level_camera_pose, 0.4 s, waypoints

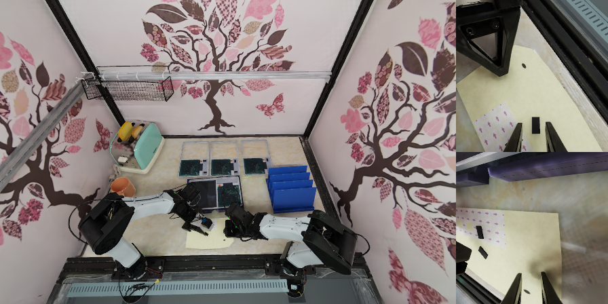R -12 872 262, -50 86 13, 87 49 9, 19. L -110 853 262, 58 75 -33, -49 -1 -87, 23. Camera 892, -1 77 64, 100 1 0
R497718316450586513587549509019 L473713315558575467451499413023

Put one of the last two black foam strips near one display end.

R495719317449585515586550510018 L472718315557575466451498413022
